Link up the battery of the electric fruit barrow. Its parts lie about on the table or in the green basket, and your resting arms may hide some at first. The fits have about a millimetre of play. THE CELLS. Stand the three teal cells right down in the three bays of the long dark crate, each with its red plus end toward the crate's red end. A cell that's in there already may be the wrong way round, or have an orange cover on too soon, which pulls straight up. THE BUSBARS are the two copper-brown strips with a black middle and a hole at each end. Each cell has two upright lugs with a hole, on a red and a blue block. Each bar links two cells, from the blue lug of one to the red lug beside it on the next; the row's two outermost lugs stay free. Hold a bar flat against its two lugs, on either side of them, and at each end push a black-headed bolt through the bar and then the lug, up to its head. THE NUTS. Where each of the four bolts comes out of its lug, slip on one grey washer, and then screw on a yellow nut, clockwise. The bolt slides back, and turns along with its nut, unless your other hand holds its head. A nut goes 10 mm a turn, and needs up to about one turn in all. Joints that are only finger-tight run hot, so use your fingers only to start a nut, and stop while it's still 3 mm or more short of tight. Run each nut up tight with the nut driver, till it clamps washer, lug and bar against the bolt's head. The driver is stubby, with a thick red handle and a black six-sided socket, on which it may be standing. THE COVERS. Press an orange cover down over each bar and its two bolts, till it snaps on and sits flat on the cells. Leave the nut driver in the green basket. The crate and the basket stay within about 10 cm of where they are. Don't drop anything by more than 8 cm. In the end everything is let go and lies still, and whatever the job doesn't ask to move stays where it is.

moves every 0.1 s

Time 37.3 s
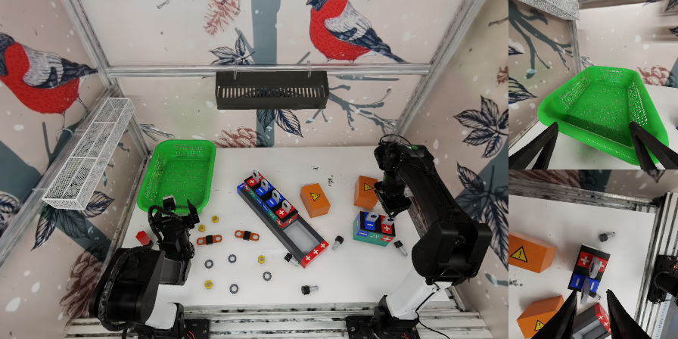C550 R608680355527596494511491401036 L431689368466511593594502534091

R497501504494469509500
R497500504495469509500
R497499505496469509500
R496498505497469509500
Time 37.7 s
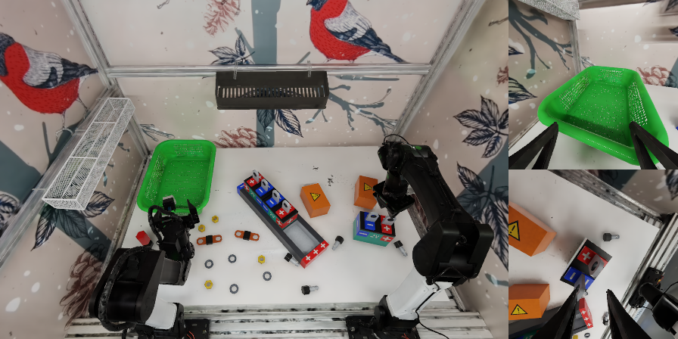C550 R608681354520598494541486410036 L431689368466511593594502534091

R496497506499469509500
R496496506500469508500
R497496506501469508500
R497495507502469508500
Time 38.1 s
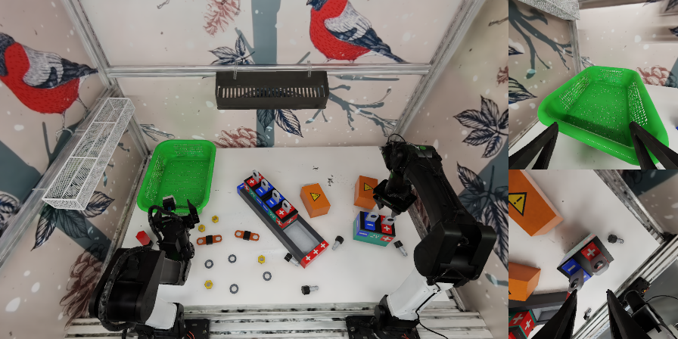C550 R607680354515599495564487425036 L431689368466511593594502534091

R497496507502469508500
R496497508503468508500
R496496508504468508500
R496496508505468508500
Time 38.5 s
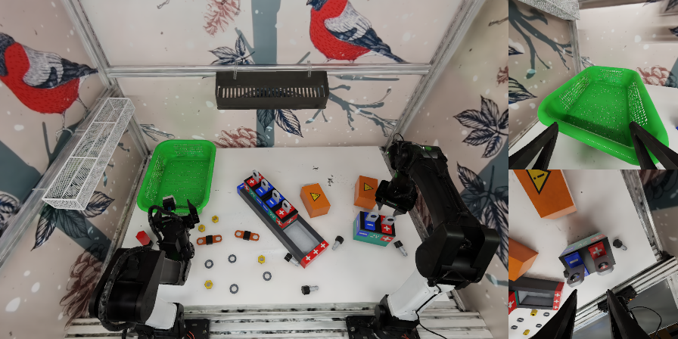C550 R606680354508600497583492445036 L431689368466511593594502534091

R496497507505468507500
R496498507505468507500
R495499507505468507500
R496501507505468506500
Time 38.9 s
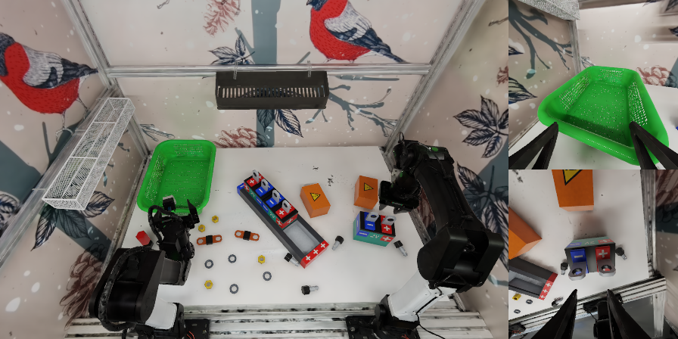C550 R606678355504600501595497470036 L431689368466511593594502534091

R495501506505468506500
R495501506506468506500
R495500506506468506500
R495501506507468506500
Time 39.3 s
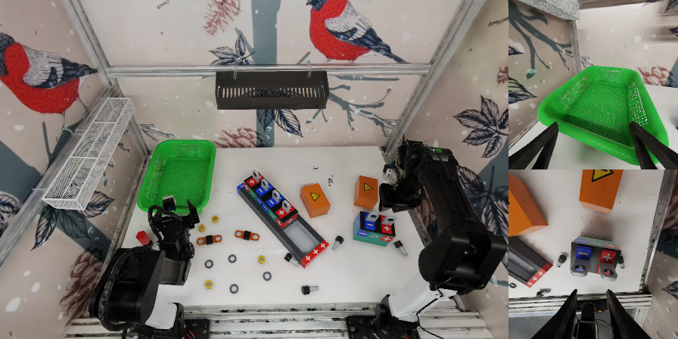C550 R606678355498600504600502497036 L431689368466511593594502534091

R495501507507468506500
R495501507508468506500
R495501507508468506500
R494501507509468505500
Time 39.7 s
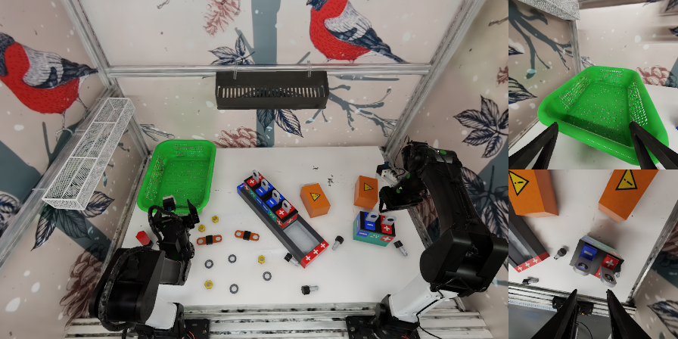C550 R606678355493600506597505525036 L431689368466511593594502534091

R494501507509468505500
R494501507510468505500
R494502507510468505500
R494503506510468505500
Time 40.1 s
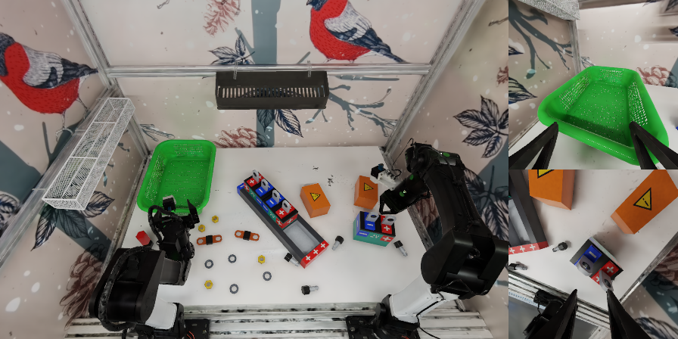C550 R605679355488599509586506551036 L431689368466511593594502534091

R494503507510468505500
R494503507510468506500
R494504507510469506500
R493506506510468506500
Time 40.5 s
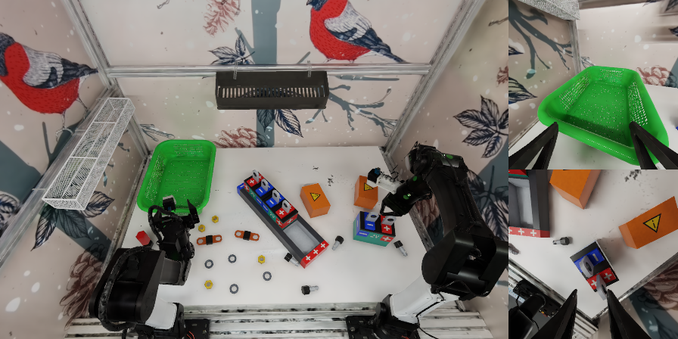C550 R605680356483598511569504573036 L431689368466511593594502534091

R492509506509468506500
R493507506508476506500
R494505507506484505500
R495504506504491504500
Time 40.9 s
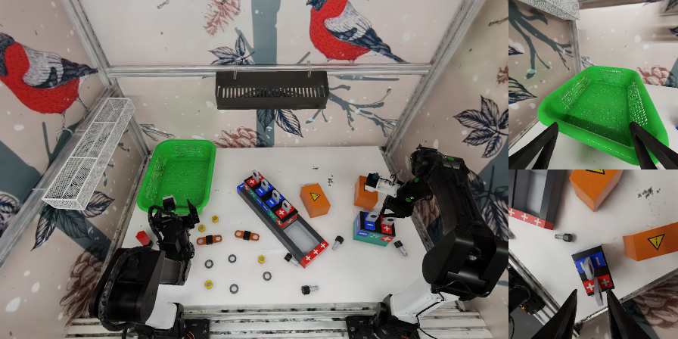C550 R605680356479597511553502585036 L431689368466511593594502534091

R495504506503494504500
R495504505502496504500
R495504505502497504500
R496504504501498504500
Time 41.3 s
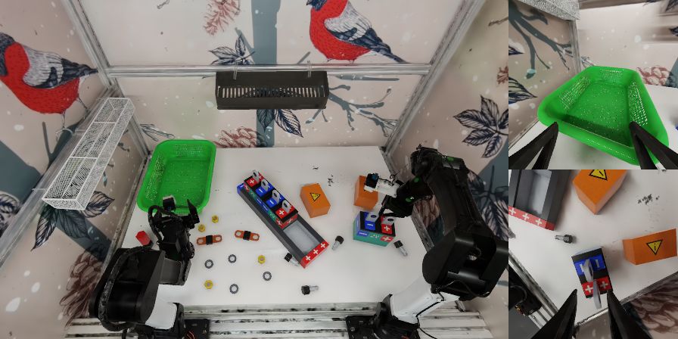C550 R604681356477596513550501587036 L431689368466511593594502534091

R498504503
R499503502
R500503501
R500502500
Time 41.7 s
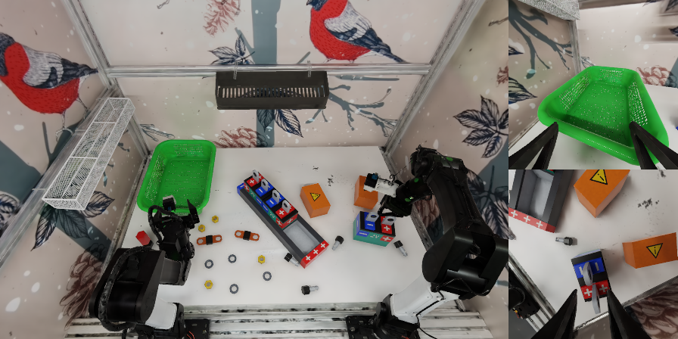C550 R603681357474596513549501587036 L431689368466511593594502534091

hold
R500504499500494500500
R499507498501488501500
R499508498502486501500
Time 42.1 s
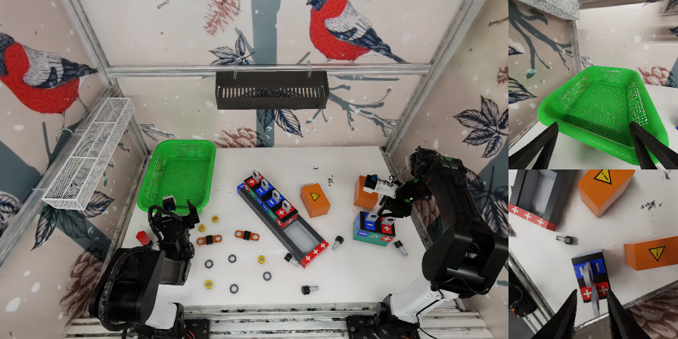C550 R603683357473596511544502590036 L431689368466511593594502534091

R499508499503483502500
R498507500505481502500
R498506501505482502500
R498504500503487502500
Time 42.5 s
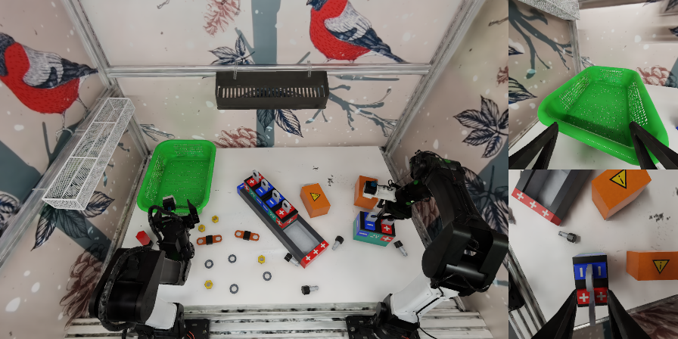C550 R603685357469595510529500596036 L431689368466511593594502534091

R499501500502492501500
R499500500501496501500
hold
hold
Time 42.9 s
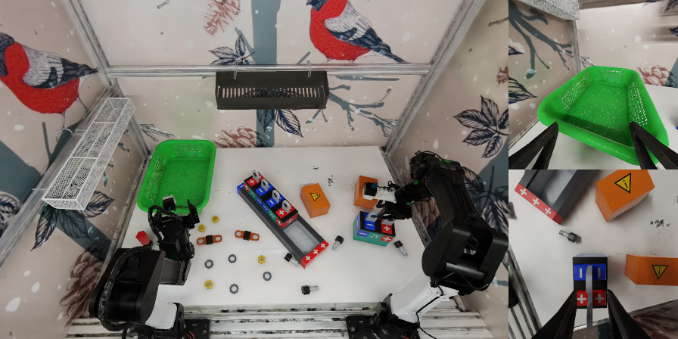C550 R603686357468594510524498597036 L431689368466511593594502534091

hold
hold
R498508498
R496514497498500500500
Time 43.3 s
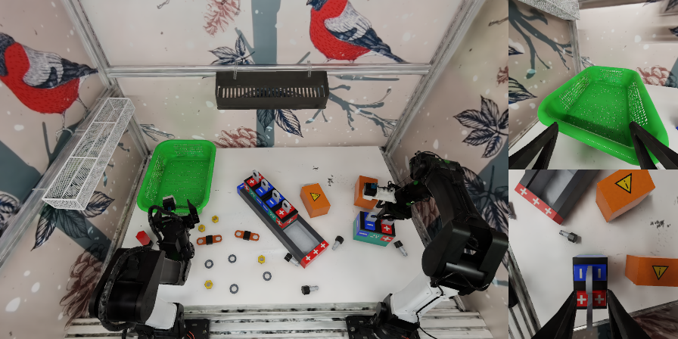C550 R603687357467594509524499597036 L431689368466511593594502534091

R495515496
R495512500
R496511502
R496510503
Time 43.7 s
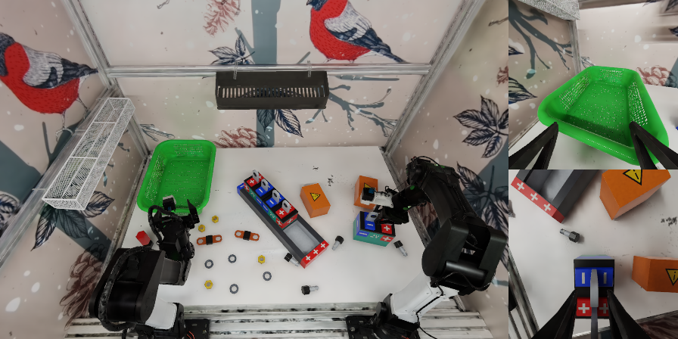C550 R602692355467594507523501597036 L431689368466511593594502534091

R496507503
R496506503
R495506503
R495508502
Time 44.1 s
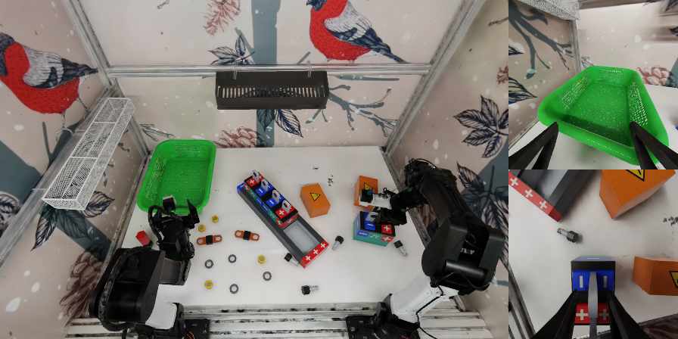C550 R602694356467594508523500597036 L431689368466511593594502534091

R494508502
R495506502
R496504502
R497501502
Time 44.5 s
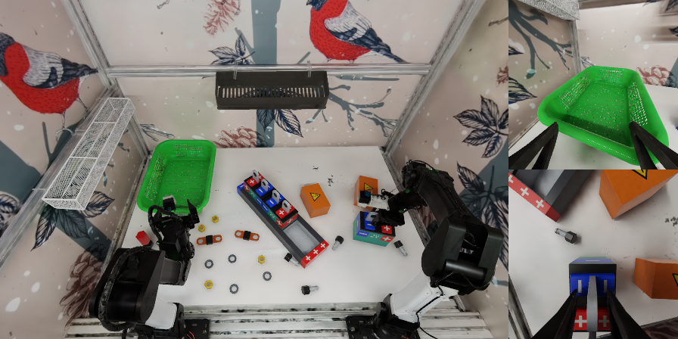C550 R601696356467594508523500597036 L431689368466511593594502534091

R497501500
R496501500
R496501500
R497500500
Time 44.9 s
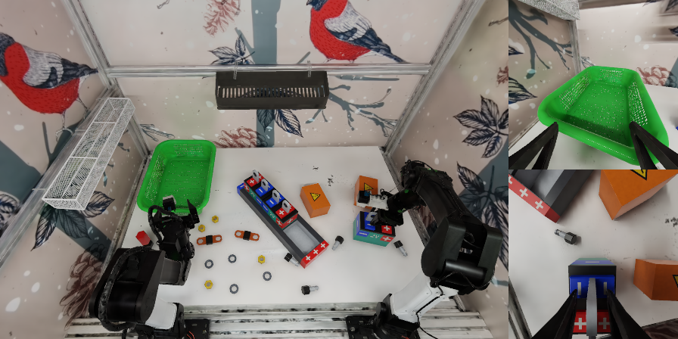C550 R601696356467594508523500597036 L431689368466511593594502534091

hold
hold
hold
R501500499500500500464
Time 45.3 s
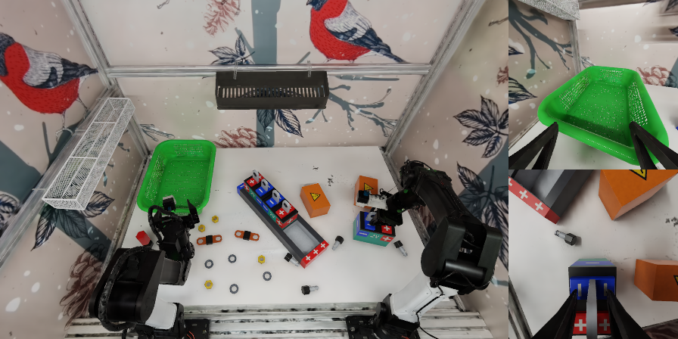C550 R600696356467594508524500597026 L431689368466511593594502534091

R501500499500500500464
R501499499500500500485
R501499499500500500493
R501500499500500500493
R500499499500500500493
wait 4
R500493498
R500486498
R499479497
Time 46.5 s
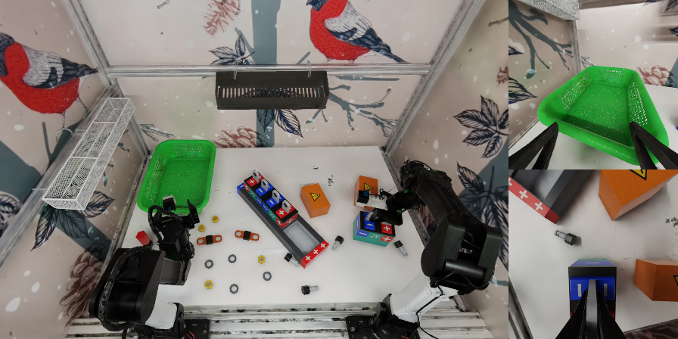C550 R600696356467594508524501597008 L431689368466511593594502534091

R499472497
R499466500
R500463504
R500470504503500500493
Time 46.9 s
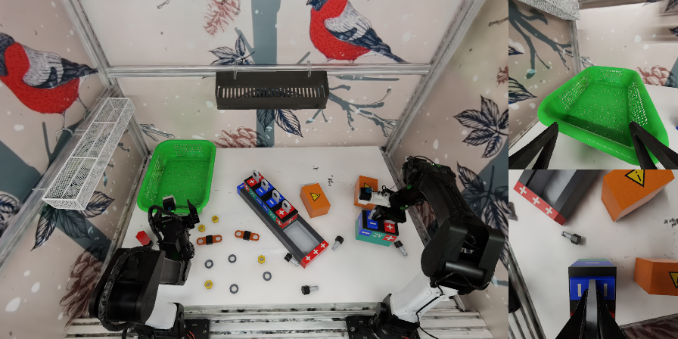C550 R600690355467594506524503597008 L431689368466511593594502534091

R499477503
R499484501
R499486502
R500486504503500500493
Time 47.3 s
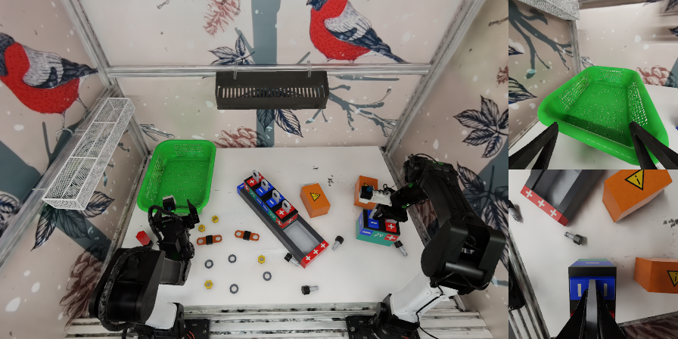C550 R600689354467594504524504597008 L431689368466511593594502534091

R500487505504500500493
R500488505504500500493
R500492503503500500493
R499495501
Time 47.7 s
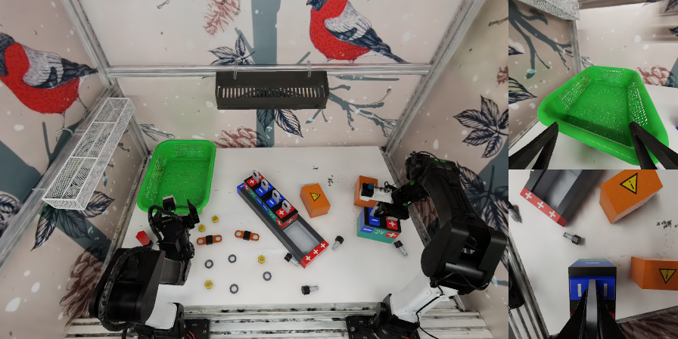C550 R601686356467594506524502597008 L431689368466511593594502534091

R499496501
R499497501
R499497501
R499497501
R485494501500503498493
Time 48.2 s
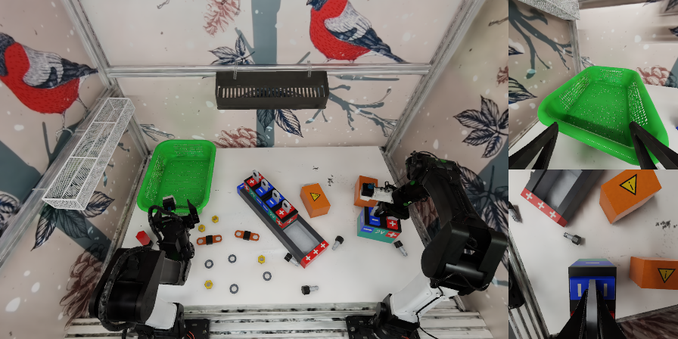C550 R600686356468594507525501597008 L431689368466511593594502534091

R470491501499507497493
R459489500497510495493
R457489500497513495493
R462492500497517494493
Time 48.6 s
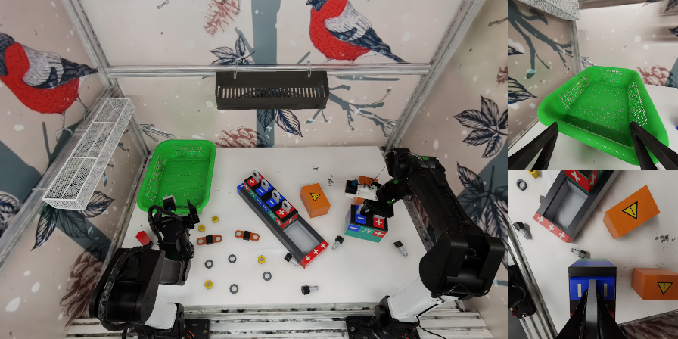C550 R586681354470595506528502596008 L431689368466511593594502534091

R466493502497519493493
R480496504499516494493
R479495507501516494493
R476494507502517494493
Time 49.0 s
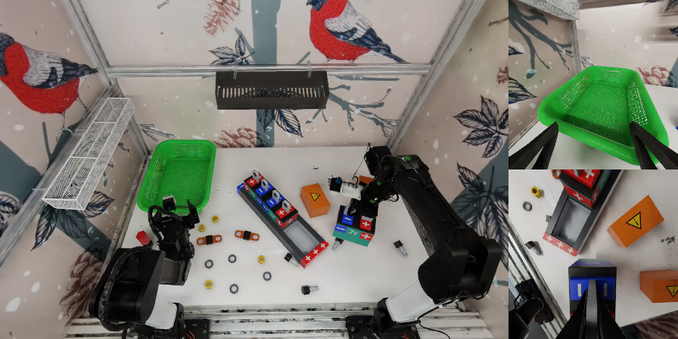C550 R575679352474596506539505592008 L431689368466511593594502534091

R469491508503518494493
R461488508505519496493
R462488510506521497493
R463489511506522497493
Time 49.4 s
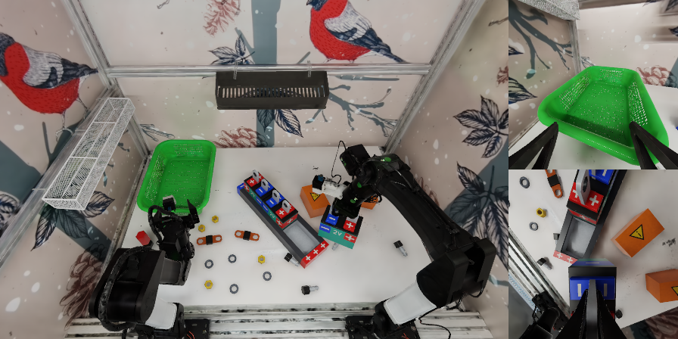C550 R561675351478597509549503587008 L431689368466511593594502534091

R463488513507524499493
R463490514507524500493
R467493515507523501493
R475498517506519500493
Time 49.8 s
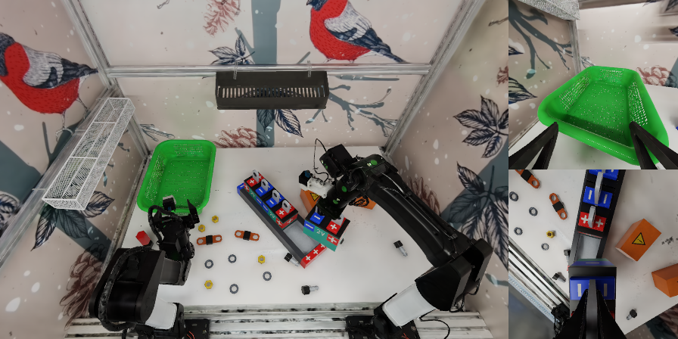C550 R550670348479596515563502578008 L431689368466511593594502534091

R479500520506518500493
R480501521506516500493
R480502521506514501493
R481502520506512501493
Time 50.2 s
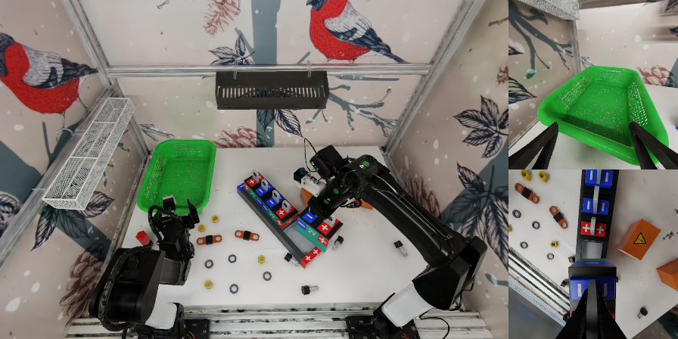C550 R545669348480596518572502570008 L431689368466511593594502534091

R483502521506510501493
R484502521506509501493
R484502521507508501493
R484502520507507501493
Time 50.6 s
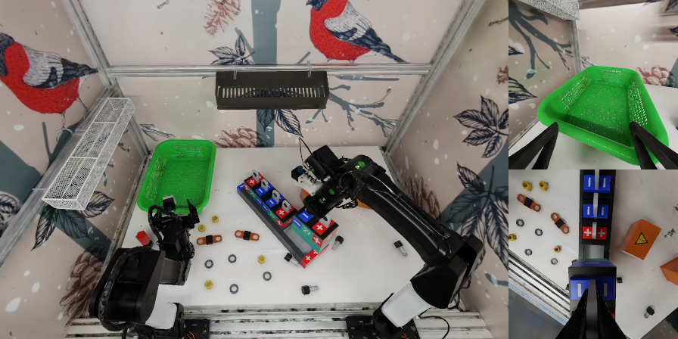C550 R542668348480596520576503565008 L431689368466511593594502534091

R483502520507507501493
R485502521507506501493
R488503521507505500493
R490503521507504500493
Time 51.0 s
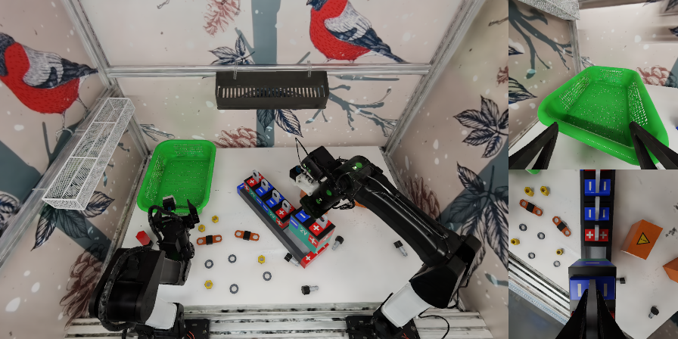C550 R540668348479596521578503563008 L431689368466511593594502534091

R491503521507503500493
R491503521507503500493
R491503521506502500493
R491503519506502500493
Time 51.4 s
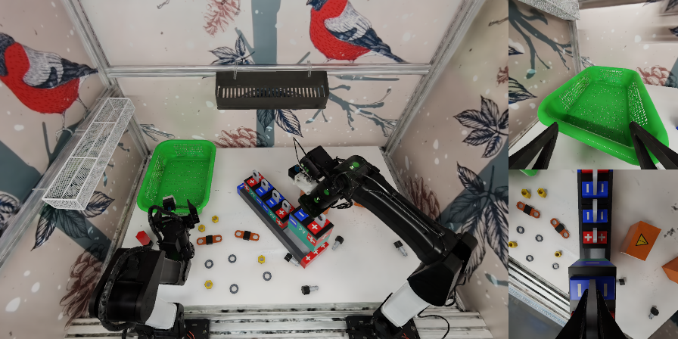C550 R539669350480596522579502562008 L431689368466511593594502534091

R493501515505501501493
R496498509504501501493
R498497504
R499498501
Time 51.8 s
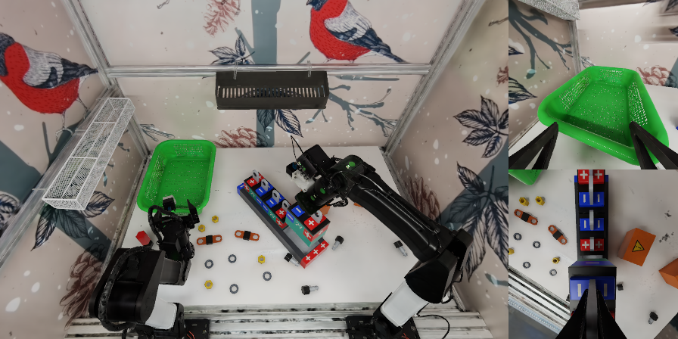C550 R538669353480594526579500561008 L431689368466511593594502534091

hold
hold
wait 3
R501504498500499501493
R501508497500498501493
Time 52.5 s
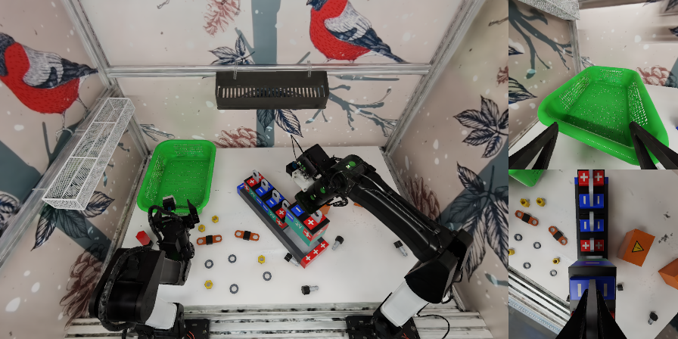C550 R537669353480594527579500561008 L431689368466511593594502534091

R503514498499498502493
R505518498498498502493
R505519499496498503493
R504516500496498504493
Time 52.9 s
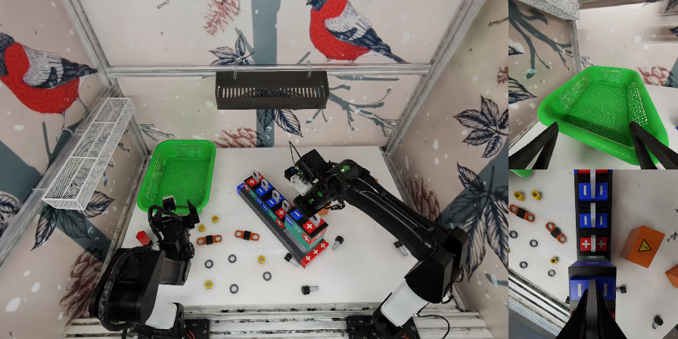C550 R537675353480595523579502561008 L431689368466511593594502534091

R504511501497498504493
R504512501496498504493
R503513499494497504493
R503515499493497504493
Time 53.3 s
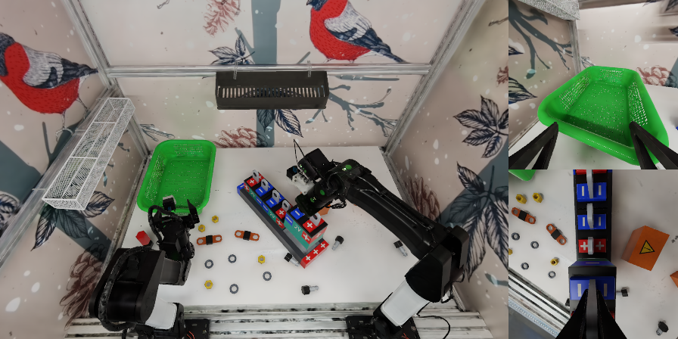C550 R538676355476595522579506561008 L431689368466511593594502534091

R503515497494498502493
R502517497493497502493
R502518496492497502493
R503519497492498503493
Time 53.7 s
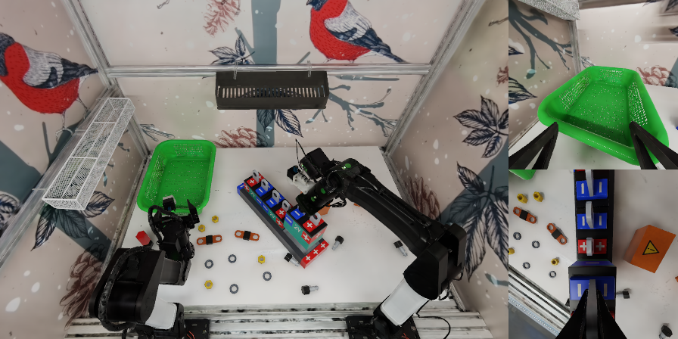C550 R538678355475595519579509561008 L431689368466511593594502534091

R503519498492498503493
R502516496493498502493
R501512495494497502493
R501510493495497501493
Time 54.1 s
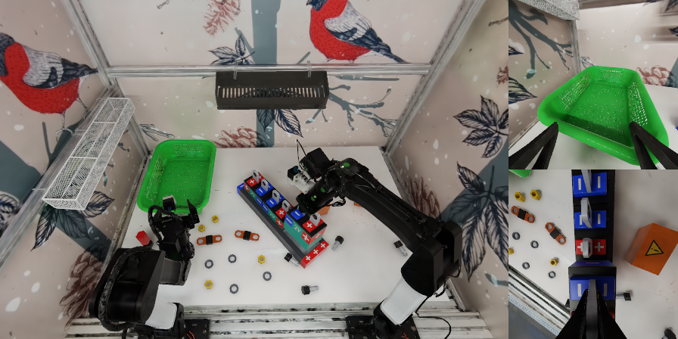C550 R539680356474595516578511561008 L431689368466511593594502534091

R502509493495498501493
R502509494495498501493
R502509494495498501493
R502509494496498501493
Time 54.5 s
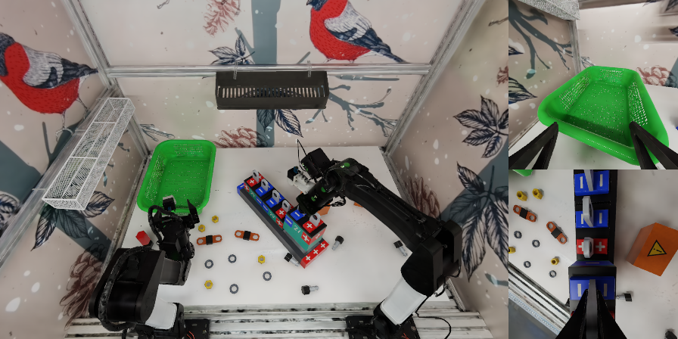C550 R539681356473595515578513562008 L431689368466511593594502534091

R502507495496499500493
R501504496
hold
hold
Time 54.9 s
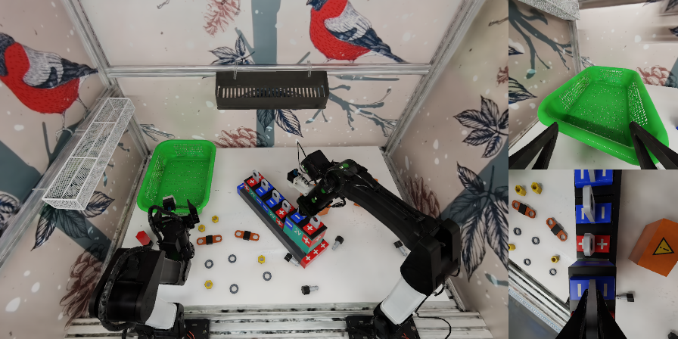C550 R539683355472595512577514562008 L431689368466511593594502534091

hold
hold
hold
hold
hold
